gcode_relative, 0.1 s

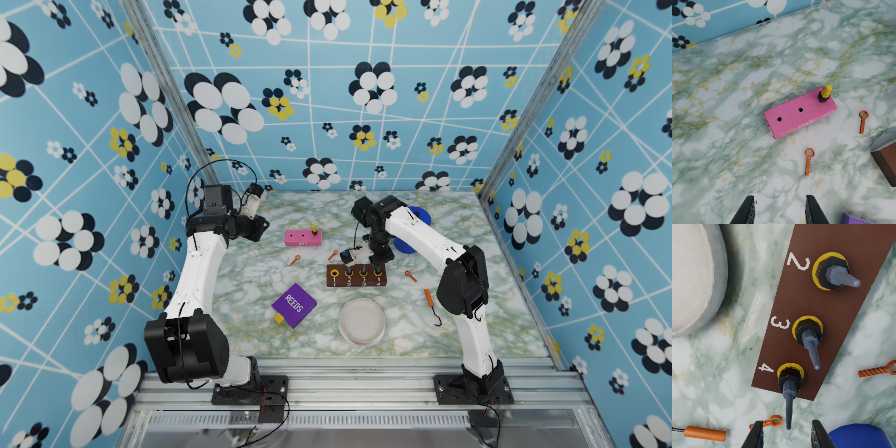R 337 -57 123, -1 -1 -100, 96 29 -2, 27. L 398 288 247, 64 -30 -71, -43 -90 0, 29. Camera -116 65 884, 62 0 -78, 0 -100 -1

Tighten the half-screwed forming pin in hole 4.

T1 G91 G1 X0.4 Y-2.7 Z-3.3 A-0.3 B-0.2 C7.2 S28.3
T2 G91 G1 X0.0 Y0.0 Z0.0 A0.0 B0.0 C0.0 S29.9
